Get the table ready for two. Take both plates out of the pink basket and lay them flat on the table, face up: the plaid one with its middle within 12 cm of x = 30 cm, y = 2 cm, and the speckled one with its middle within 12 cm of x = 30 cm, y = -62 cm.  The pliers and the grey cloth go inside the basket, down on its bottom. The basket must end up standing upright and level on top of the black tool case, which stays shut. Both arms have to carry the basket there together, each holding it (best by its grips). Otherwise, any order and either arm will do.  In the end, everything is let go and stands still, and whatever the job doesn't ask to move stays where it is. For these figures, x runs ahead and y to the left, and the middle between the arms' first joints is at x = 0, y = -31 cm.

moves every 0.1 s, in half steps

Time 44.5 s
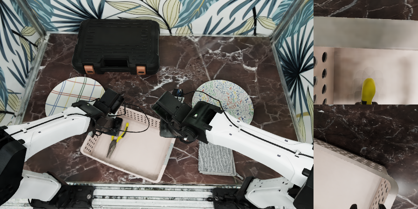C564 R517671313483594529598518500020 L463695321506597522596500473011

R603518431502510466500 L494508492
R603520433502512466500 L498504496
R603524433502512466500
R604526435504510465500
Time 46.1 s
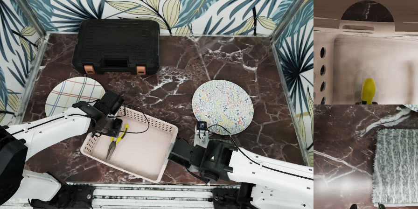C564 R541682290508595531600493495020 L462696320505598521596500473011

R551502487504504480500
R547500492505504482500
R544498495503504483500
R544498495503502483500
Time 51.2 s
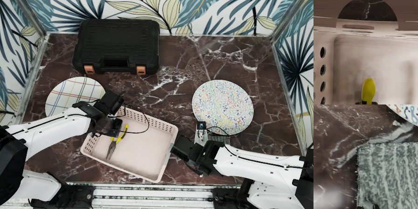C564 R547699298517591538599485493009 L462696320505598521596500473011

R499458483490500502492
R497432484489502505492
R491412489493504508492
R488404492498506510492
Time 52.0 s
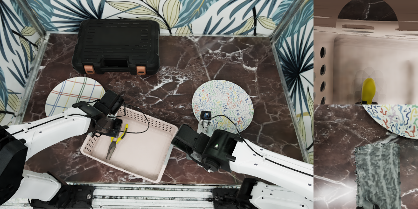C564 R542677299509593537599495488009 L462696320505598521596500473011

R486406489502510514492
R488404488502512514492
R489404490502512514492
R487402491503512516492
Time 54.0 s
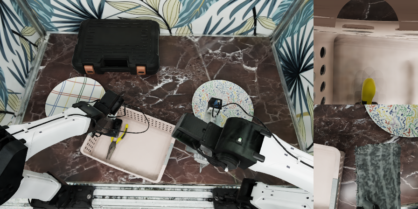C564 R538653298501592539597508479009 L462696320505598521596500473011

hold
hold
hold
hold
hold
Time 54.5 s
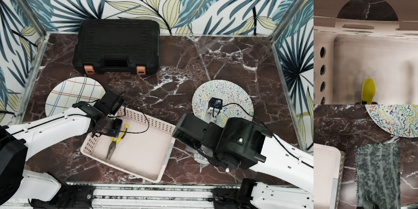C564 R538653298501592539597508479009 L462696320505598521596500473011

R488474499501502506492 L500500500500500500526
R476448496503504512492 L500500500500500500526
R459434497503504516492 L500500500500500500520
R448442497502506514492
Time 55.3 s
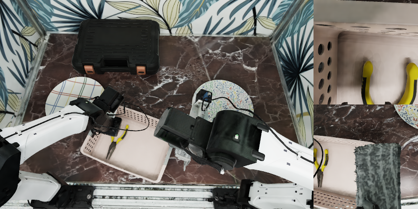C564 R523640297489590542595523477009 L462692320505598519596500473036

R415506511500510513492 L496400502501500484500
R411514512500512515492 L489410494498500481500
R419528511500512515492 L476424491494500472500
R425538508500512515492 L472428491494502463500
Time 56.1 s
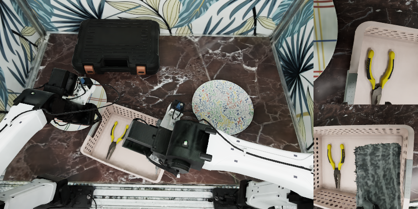C564 R505653297484590541590530469009 L451671321536591520593467481036

R473592508502506504492 L470490472502510442500
R468588512502504505492 L474494472507508439500
R460586518502502505492 L485500472512508440500
R455584521 L491502471516506438500
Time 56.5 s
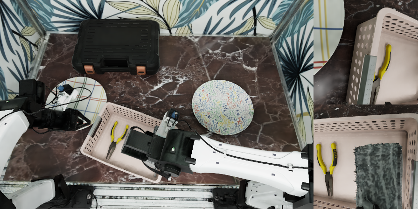C564 R502666297484590541589530467009 L443674317558579521581444486036

R445580525 L503506472516504440500
R442578527 L511508475517502442500
R438576528 L520508482520500447500
R439576530 L526506490521500455500
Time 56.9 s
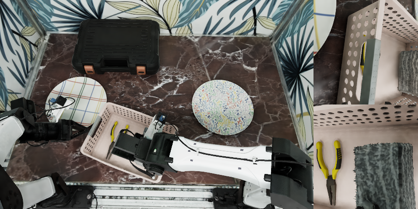C564 R493677300483589542589532467009 L443679312575561524565425487036

R443576528 L532506503521498464500
R445566529 L534504511521498473500
R455540527502502505492 L525498517518496481500
R461532525503502507492 L525496521513496485500
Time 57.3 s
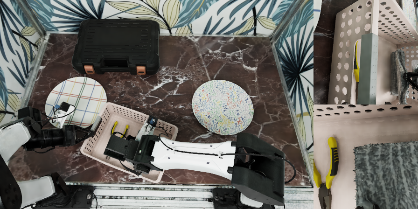C564 R487687301484590541589530467009 L447682311581552527557420483036

R469532523 L526494523510498489500
R472538521 L528496522509498491500
R479534521 L520492519507496492500
R482530519 L510488517507496492500
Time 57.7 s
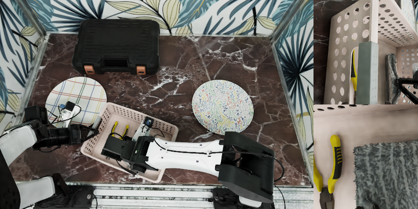C564 R484691302483589542589532467009 L450684312582551528556419483036

R484524518 L506486513506496493500
R486526517 L506486508506498493500
R490528518 L507486506506500493500
R490530518 L506486504506500493500
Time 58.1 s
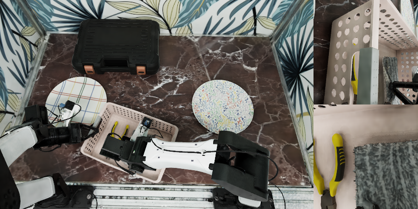C564 R482693303482589542589533467009 L450684314582550529556419483036

R490530518 L505488502506500493500
R492526517 L504490500
R496520515 L502494499
R500518513
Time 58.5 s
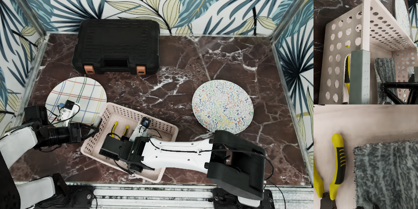C564 R481694304482589542588534467009 L451682314583547530553417481036

R500516513
R501518513
R501518513
R502516510
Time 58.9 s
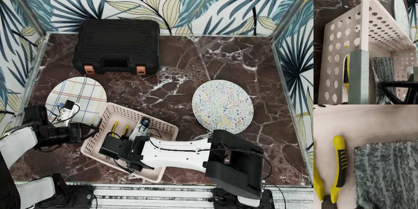C564 R480695304482589542588534467009 L451682314583547530553417481036

R504512505
R505510502
R506508499
R506506499
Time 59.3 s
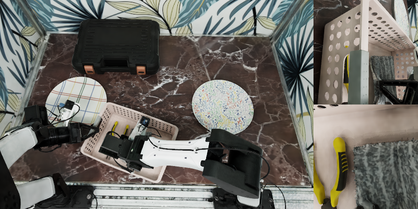C564 R480696305482589543588534467009 L451682314583547530553417481036

R506504499
R504504500
R504504500
R504504498
R504504498
R504502498
R504502498
R504502498
R504502498
R504502498
R504502498
R504502498499500498528
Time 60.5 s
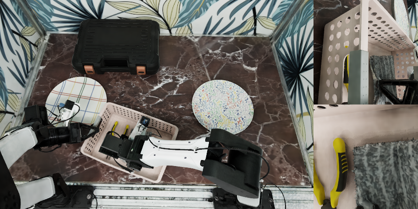C564 R480696305482589543588534467009 L451682314583547530553418481036

R504502498499500498528
R502502499499500498522
R507504497
R507504497
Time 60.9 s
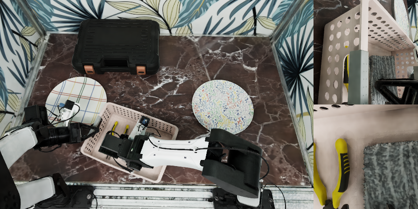C564 R480696306481588543588535467035 L451682314583547530553418481036

R507504497
R505504498
R505474496
R503442497
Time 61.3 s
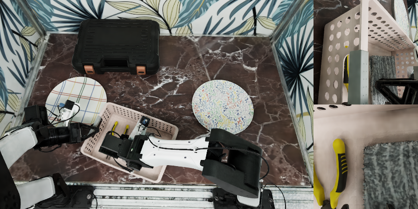C564 R480696306482589543588534467035 L451682314583547530553418481036

R506418495
R500394496503500507500
R501382493509502520500
R504376489515504528500
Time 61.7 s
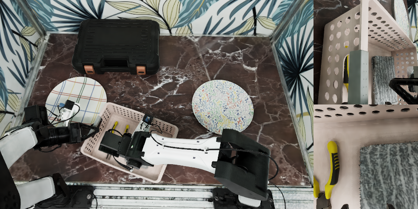C564 R486688304488591541590527466036 L451682314583547530553418481036

R520390482518506534500
R536410473522506534500
R544426467524506538500
R539426471526508543500
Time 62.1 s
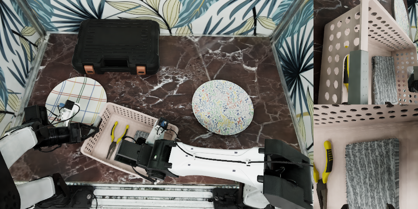C564 R497680298483588545588534467036 L451682314583547530553418481036

R535422475530510550500
R533422476530510552500
R536428477531510554500
R538432478530512557500
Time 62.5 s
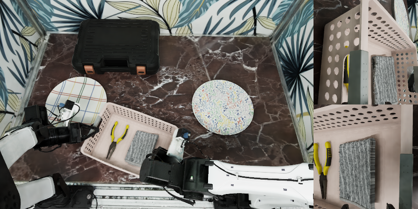C564 R509676291472579554582549471036 L451682314583547530553418481036

R539444480531512558500
R538452483530512561500
R529468487529512564500
R519476489527514564500
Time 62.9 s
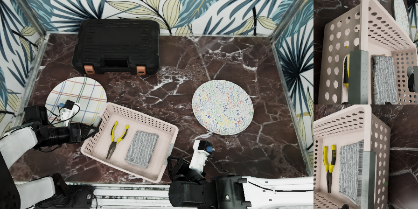C564 R519676286460568562573564477036 L451682314583547530553418481036

R501484493524514566500
R486486498521514565500
R470482507516514563500
R457474511513512562500
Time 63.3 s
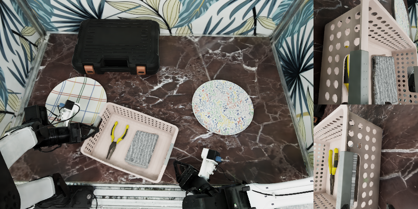C564 R523684285452554570562576483036 L451682314583547530553418481036

R446468516508510556500
R442462518505508550500
R444452517504506547500
R448448517504504542500
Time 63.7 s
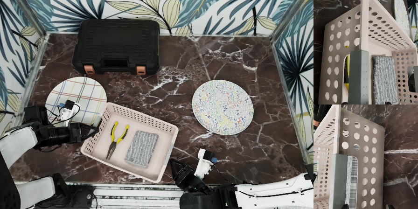C564 R519687288450547573554583484036 L451682314583547530553418481036

R454450515503500536500
R457456513503500531500
R458460510503498530500
R456460509500496529500
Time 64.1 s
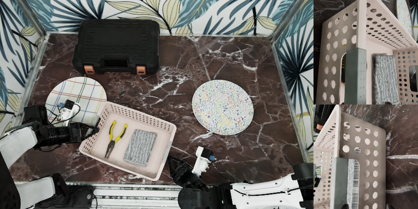C564 R518688290451545575552584484036 L451683314582548531555419481036

R456460509500496529500 L504496498
R458456504501496530500 L504496498
R461452500501496530500 L504496498
R462448500501496530500 L504496498
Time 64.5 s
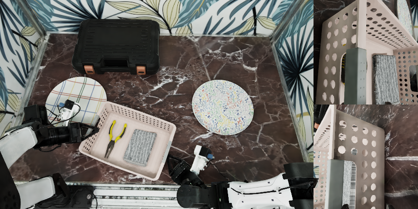C564 R517689291451545574553584484036 L451683314582548531555419481036

R464448499501496530500 L504496498
R464448499501498530500 L504496498
R467446500503498531500 L504496498
R467448500503500530500 L504496498
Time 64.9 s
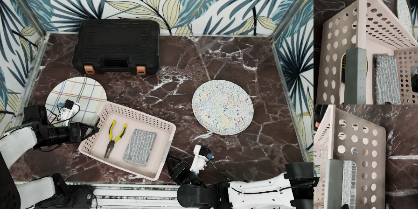C564 R516688291449545574551585484036 L450683314582548531555419481036

R470452501502500528500 L504496498
R476462500502500523500 L505498498
R478468501502500519500 L505498496
R485478500500500513500 L505498496
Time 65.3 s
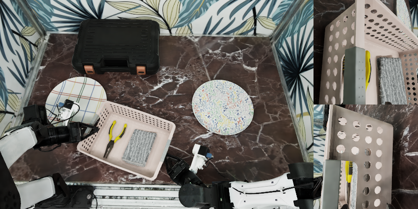C564 R514684291445539574543589485036 L450682314582547531555418481036

R492486502499500507500 L505500496
R496494502 L503500497
R496498500 L503500497
R497502497 L503502497
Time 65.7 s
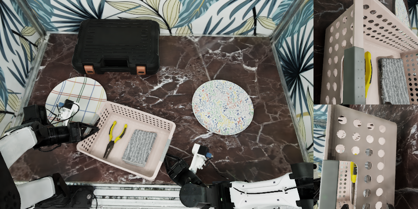C564 R513682291444538574540590485036 L451682314583547531554418481036

R497504499
R502506499 L501502497
R502508499
R502508499
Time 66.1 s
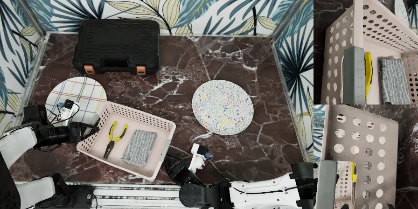C564 R512682291443537573540590485036 L451682314583547531554418481036

R504508498
R504506500
R503504501
R503504501
hold
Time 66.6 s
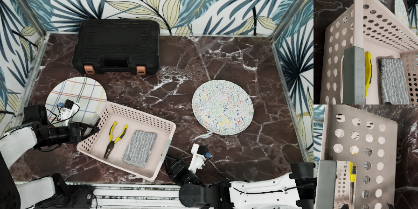C564 R512683291444539573541590485036 L451682314583547531553418481036

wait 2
R504512498499502498500
R507522497499502494500
R511530495498502492500
R511528495497502493500
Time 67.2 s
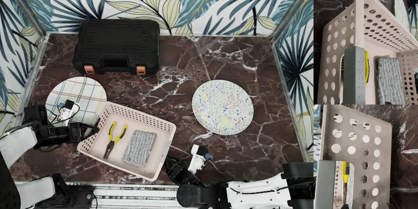C564 R513686291446542573545588484036 L451682314583547531553417481036

R514526492497502493500
R517526488497500493500
R525518482495500489500
R536514477494500483500
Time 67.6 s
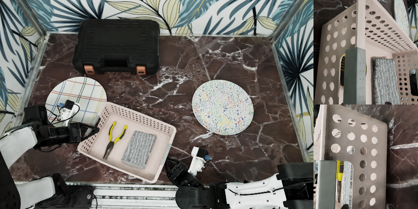C564 R514689289447545572548586481036 L451682314583547530553417481036

R543504474493500481500
R547496474495500480500
R550490479498502481500
R551484486501504484500
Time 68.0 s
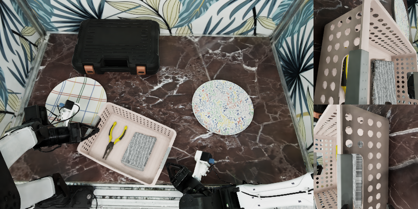C564 R516685283444549567549584478036 L451682314583546530553417481036

R544480495508506488500
R537478503514508492500
R518484511518512501500
R501488517520514511500
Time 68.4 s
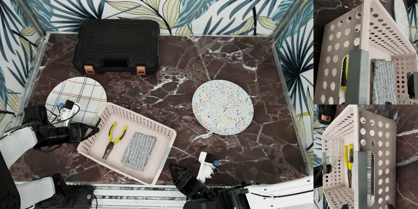C564 R518680282444547568547586479036 L451682314583546530553417481036

R491496524518512511500
R487506528516510510500
R492510530511506506500
R496510530510506502500
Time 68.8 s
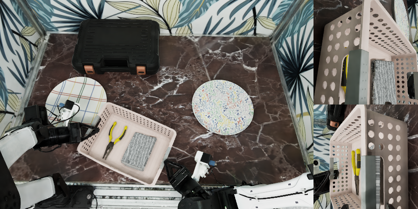C564 R514680286445539574539590481036 L451682314583546530553417481036

R497510523508502498500
R504514514506498495500
R505518511503496492500
R508522512503496492500
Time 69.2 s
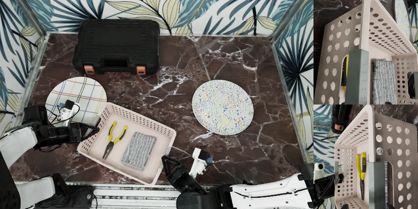C564 R512679288446537575537591482036 L451682314583547531554418481036

R504524514503496492500
R501524511503496492500
R503522507503496492500
R510520502502496490500
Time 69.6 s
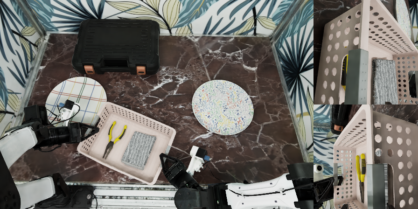C564 R511681290445536575537591483036 L451683314583547531554418481036

R513516500502496490500
R515516500502496490500
R516516501502498490500
R516516501502498490500
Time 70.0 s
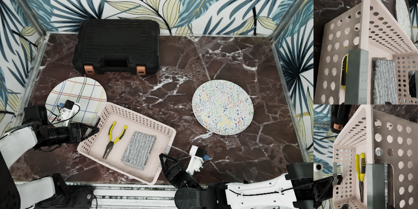C564 R510681290445537575538591483036 L451683314583547531554418481036

R515514500503498492500
R511512499502498495500
R507506501
hold
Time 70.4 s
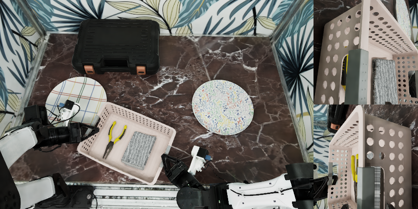C564 R512683290445538575541590484036 L451683314583547530554418481036

hold
hold
hold
R494498501
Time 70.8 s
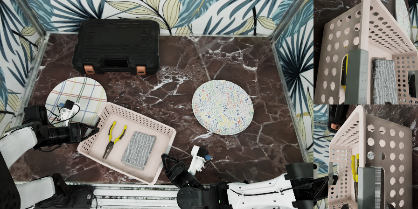C564 R512683290445538575540590484036 L451682314583547530554418481036

R489498501
R484496503
R484496503
R483492501
R487492500
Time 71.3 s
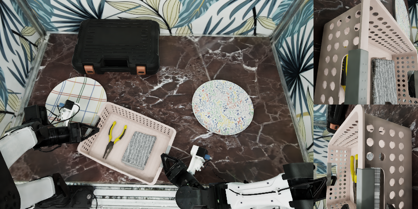C564 R512683291446538575541590484036 L451682314583547531554418481036

R487492500
R488492499
R488492499
R491494500
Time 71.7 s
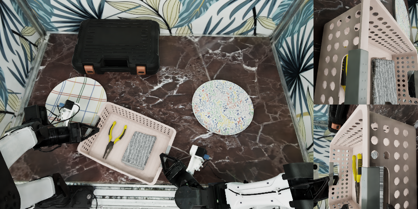C564 R511682291445537575540590484036 L451682314583547531554418481036

R496500500
hold
hold
hold
